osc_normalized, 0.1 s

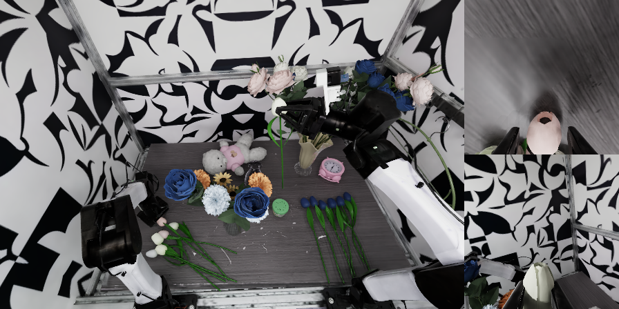R 329 -56 531, 32 93 16, 94 -29 -16, 19. L 301 384 29, 2 3 -100, 79 -61 0, 41. Camera -75 68 824, 67 0 -74, -4 -100 -3

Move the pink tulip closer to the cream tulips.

[-0.045, 0.003, -0.026, -0.026, -0.027, -0.029, 0.62, 0.002, 0.000, 0.071, 0.012, -0.008, -0.013, 0.10]
